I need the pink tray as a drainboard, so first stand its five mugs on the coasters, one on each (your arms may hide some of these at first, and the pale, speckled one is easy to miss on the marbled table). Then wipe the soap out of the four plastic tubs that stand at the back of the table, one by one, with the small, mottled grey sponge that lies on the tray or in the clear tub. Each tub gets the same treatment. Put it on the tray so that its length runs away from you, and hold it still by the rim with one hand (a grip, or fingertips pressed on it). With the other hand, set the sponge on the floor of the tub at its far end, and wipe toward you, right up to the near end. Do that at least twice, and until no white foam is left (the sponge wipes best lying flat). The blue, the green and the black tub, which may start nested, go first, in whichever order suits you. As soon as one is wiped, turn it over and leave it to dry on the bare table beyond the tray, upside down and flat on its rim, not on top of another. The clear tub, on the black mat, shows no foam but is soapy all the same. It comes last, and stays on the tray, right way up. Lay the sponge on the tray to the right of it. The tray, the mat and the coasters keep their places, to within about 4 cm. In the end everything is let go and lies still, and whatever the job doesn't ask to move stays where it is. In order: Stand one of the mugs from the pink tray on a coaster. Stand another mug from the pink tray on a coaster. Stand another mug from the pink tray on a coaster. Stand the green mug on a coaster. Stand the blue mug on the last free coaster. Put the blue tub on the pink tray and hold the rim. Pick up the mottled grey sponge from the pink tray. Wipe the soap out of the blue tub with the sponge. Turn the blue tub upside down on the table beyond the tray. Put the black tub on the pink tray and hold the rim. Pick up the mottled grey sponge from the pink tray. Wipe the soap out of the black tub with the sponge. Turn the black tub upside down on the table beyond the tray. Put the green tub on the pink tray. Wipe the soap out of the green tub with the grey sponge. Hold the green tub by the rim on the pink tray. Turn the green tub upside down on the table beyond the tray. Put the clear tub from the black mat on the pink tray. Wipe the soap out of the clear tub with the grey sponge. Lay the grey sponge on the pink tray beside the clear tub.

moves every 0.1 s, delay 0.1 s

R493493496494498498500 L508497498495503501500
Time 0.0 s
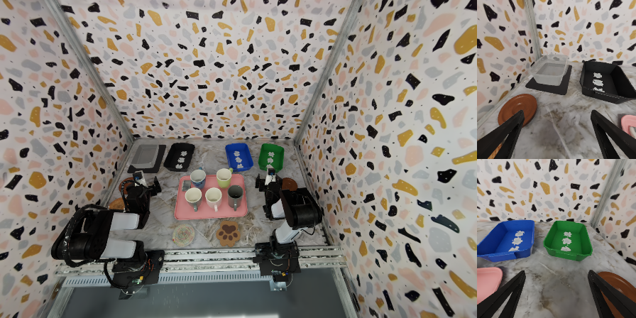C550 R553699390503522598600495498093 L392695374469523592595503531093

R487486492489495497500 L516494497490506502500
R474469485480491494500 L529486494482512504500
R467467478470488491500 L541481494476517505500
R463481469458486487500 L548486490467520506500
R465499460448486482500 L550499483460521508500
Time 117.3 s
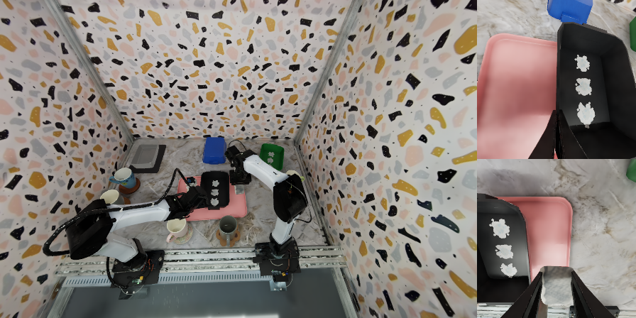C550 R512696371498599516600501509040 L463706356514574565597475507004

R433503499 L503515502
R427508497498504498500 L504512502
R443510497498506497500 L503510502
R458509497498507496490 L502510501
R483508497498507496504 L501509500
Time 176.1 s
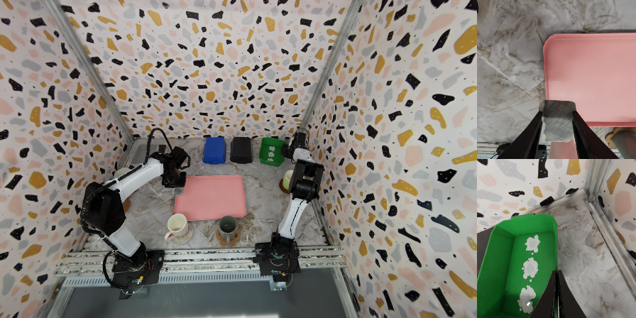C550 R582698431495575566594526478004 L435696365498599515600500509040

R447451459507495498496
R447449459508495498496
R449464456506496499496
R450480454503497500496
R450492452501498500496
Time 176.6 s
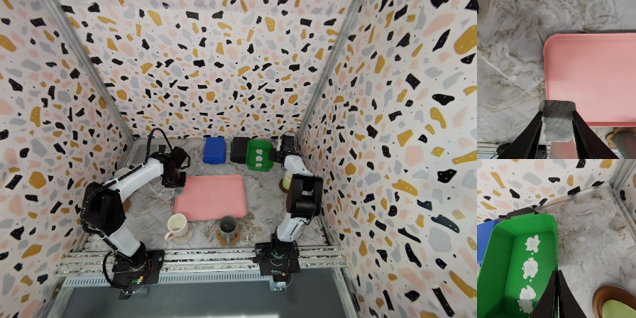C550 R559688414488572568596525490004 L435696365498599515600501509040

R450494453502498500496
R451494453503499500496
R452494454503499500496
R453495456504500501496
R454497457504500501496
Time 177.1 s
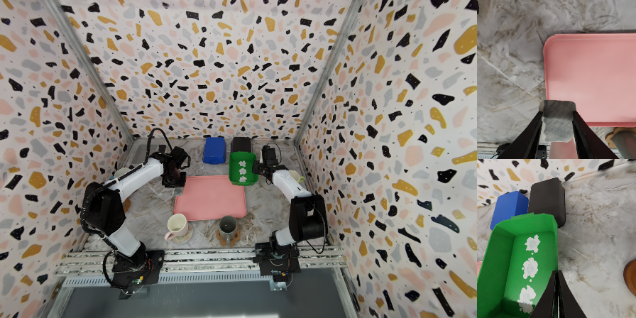C550 R534690394480573565597525501004 L435696365498599516600501509040

R455500456503501501496
R456499458504502501496
R461502463504503501496
R467505467504504501496
R482513480504507501496
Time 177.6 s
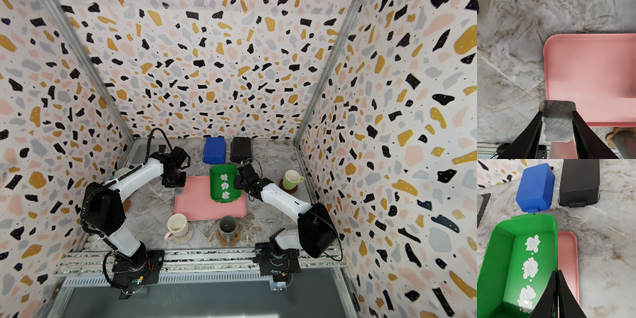C550 R511694373473574562596524513004 L435696365498599516600500509040

R492519491505508502496
R501518503505509503496
R502515508505508503496
R501502510506506503496
R499494511507505504496
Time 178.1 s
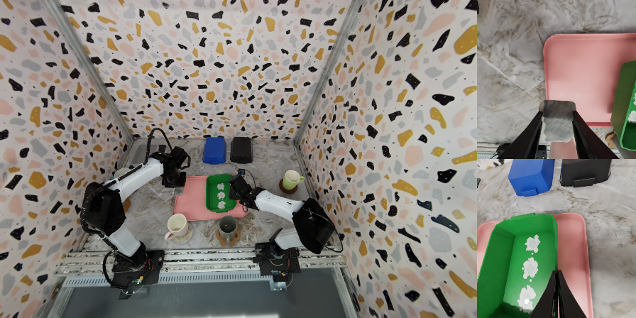C550 R507704367476575561597523510004 L435696365498599516600500509040

R500490509506504503496
R501492508505504502496
R502493506504504501496
R502493506504504501496
R502494505504503501496
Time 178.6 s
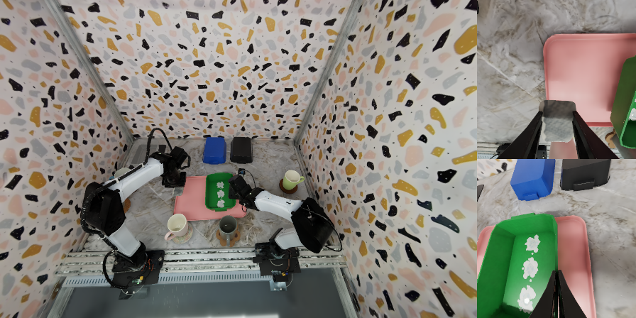C550 R507704369476573564597524509004 L435696365498599516600500509040

R501496503503502501496
R500497502
hold
hold
hold
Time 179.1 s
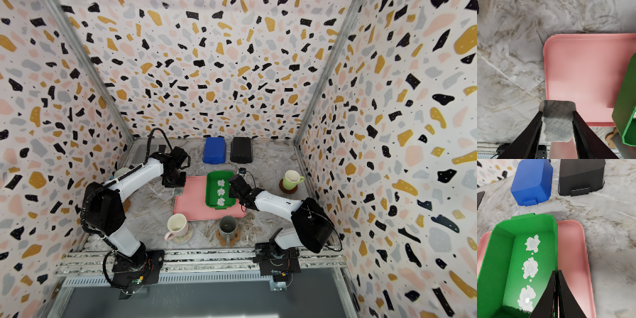C550 R507703370477571567597524507004 L435696365498599516600501509040

hold
R500504499
R500509499
R500517499
R499522500
R498522501
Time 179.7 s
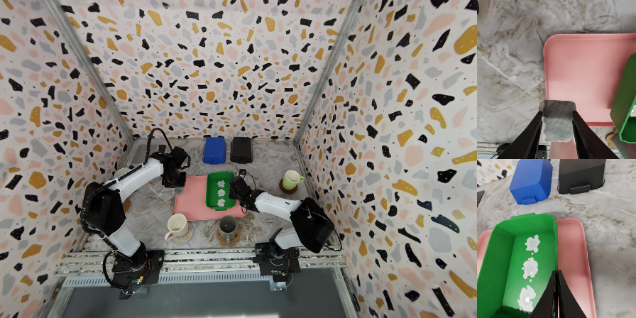C550 R508705369477571567597525507004 L435696365498599516600501509040

R498518502
R497511503
R497508503
R499509501
R500510500
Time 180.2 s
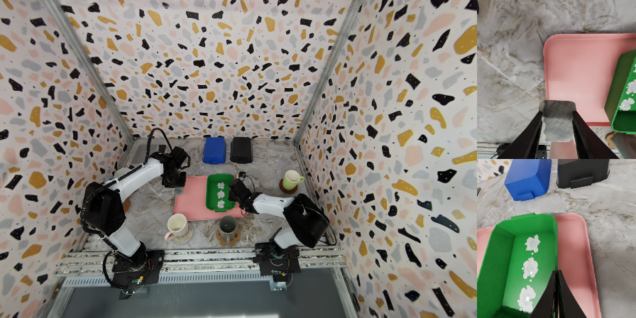C550 R507710370476570567596526507004 L435696365498599516600501509040

R501509499
R502510498498499498496
R502510498498499497496
R502510498497499497496
R503510497497499497496
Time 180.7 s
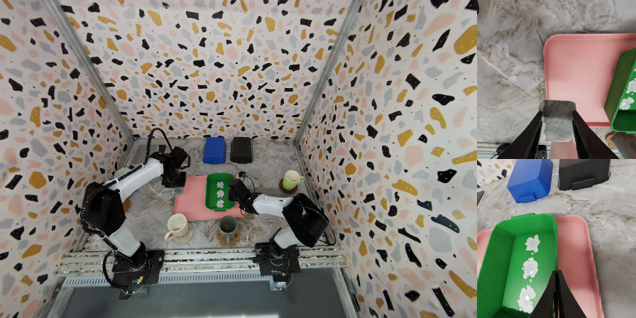C550 R507710370475569568596527508004 L435696365498599516600501509040

R503510497497499497496
R503510497497499497496
R503510496497499497496
R502509497497499497515 L502500501
R502507497497499497515 L504500501
R502504498497499497512 L523500503
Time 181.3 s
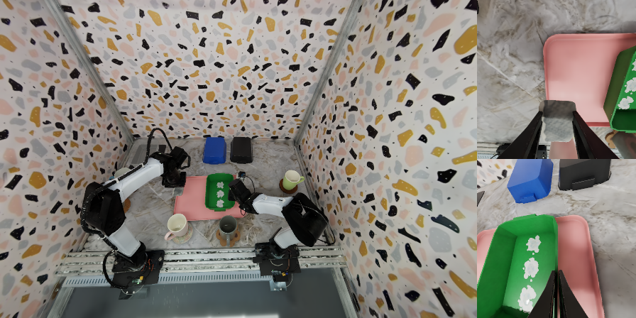C550 R506710370475569568596527507012 L436696365498599516600501508040

R501497500498499498500 L541500506
R501496500498499498500 L560500509
R500494500 L566500508
R498492501 L566500507499496500500
R498492502 L564500506498495501500
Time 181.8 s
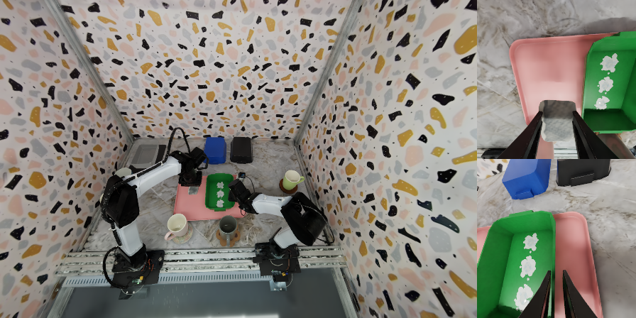C550 R507711370477571567596525507018 L457697368500599517600500503040

R498492499 L563500505498495501500
R499492496 L561500504498494502500
R500492491 L547501501497495503500
R501491487500500501500 L532502499497495504500
R502495483 L509502496496495504500
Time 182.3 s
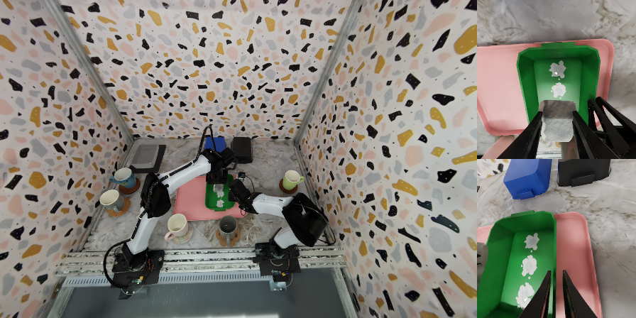C550 R506710369476570567596526508018 L487697372502598518600497503040

R506501480 L496501495496495504500
R508506480498501499500 L489500496497496504500
R509508481 L491499499498497503500
R508506485 L493500500499497502500
R506504488500502500500 L494499501499498502500
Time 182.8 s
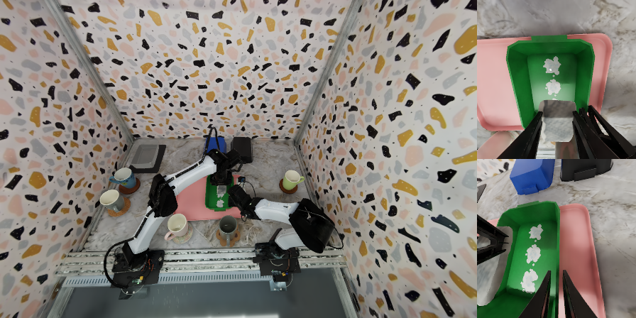C550 R507711362474570567596527509018 L489697370500599516600499505040

R505501493 L494500501
R505499497 L495501501
R503497500 L496502501
R503497500 L498502500
R502497500 L500502500
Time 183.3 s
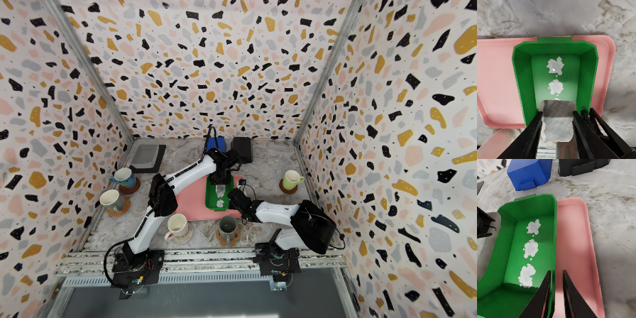C550 R507712360475570567596527508018 L488697371498599516600501507040

R502497500
R502498500
R502499499
R502501499
R502502499
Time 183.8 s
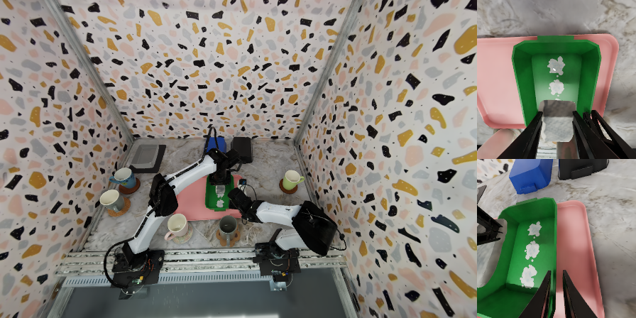C550 R507711360474569568596528508018 L488697371497599515600502507040

R502502499
R502502499
R501502499
hold
hold
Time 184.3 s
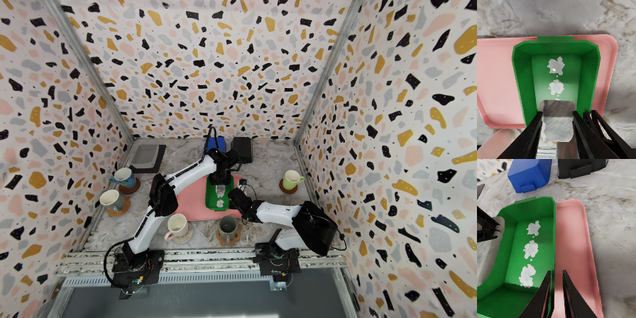C550 R508711360475569568596527508018 L488697371498599515600501507040

R500500500500500500482
R500500500500500500482
R500500500500500500495
hold
hold
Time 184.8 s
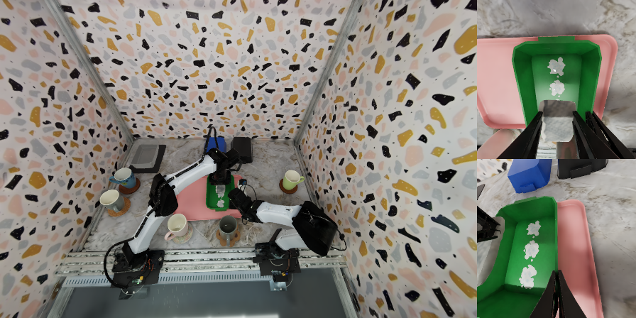C550 R508711360475569568596527508004 L488697371498599515600501507040

hold
R500501500
R500502500
R500503500
R500503500
R500503500
R500503500
R500503500
R500503500
R500503500
R500503500
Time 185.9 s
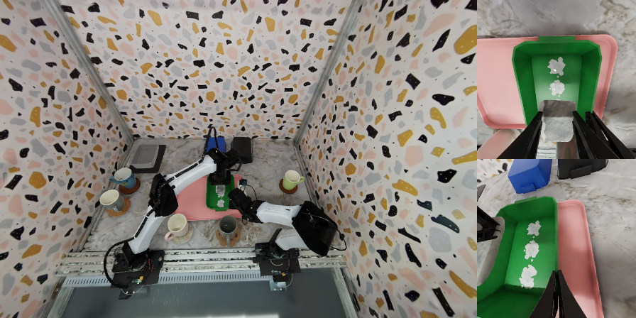C550 R508711360475569568596528508004 L488697371498599515600501507040

R500503499
R501503499
R501503499
R501503498
R501503498 L499509508
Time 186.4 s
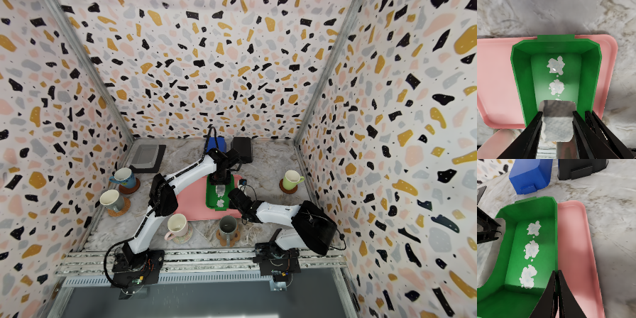C550 R507711360474568568596528508004 L488697371498599515600501507040

R502503498 L498519516
R502503498 L496538531
R501503498 L494553543
R501503498 L494555541
R502503498 L497548534
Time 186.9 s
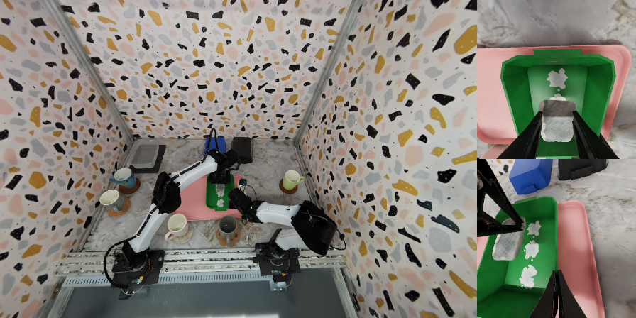C550 R507711360474568568596528508004 L486708379496599514600503508040

R502503498 L502531521502501497500
R502503498 L506520513503501497500
R501503498 L505516506502501498500
R501503498 L501517502
R502503498 L499516499
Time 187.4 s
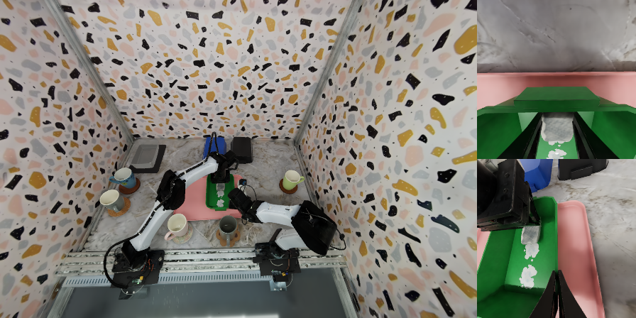C550 R507711360474568568596528508004 L486718386498599517600501508040

R502503498 L498514499
R502503498 L498512498
R501503498 L498512498
R501503498 L497512497
R502503498 L497511497
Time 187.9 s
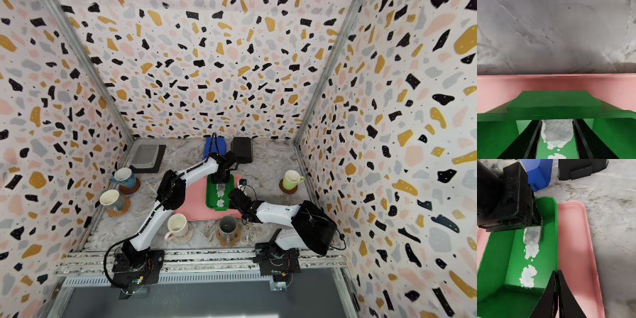C550 R507711360474568568596528508004 L487719387498598517600500508040

R502503498 L497510497
R502503498 L497508497
R502503498 L497507498
R502503498 L497506498
R502503498 L497506498
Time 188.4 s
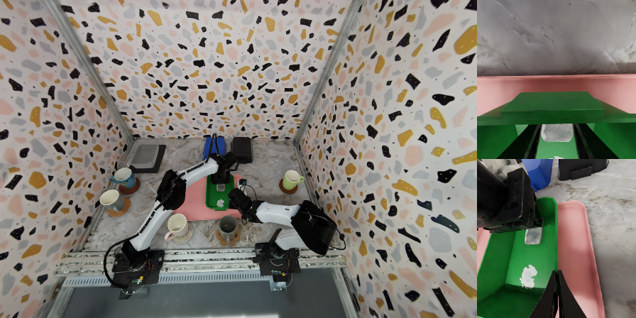C550 R507711361474568568596528508004 L487720387499598517600500507040

R502503498 L497505491
R502503498 L497505485497500501500
R501503498 L496503473496500501500
R501503497 L496501462495500501500
R502503497 L494500451493499502500
R502503498 L495500443491499503500
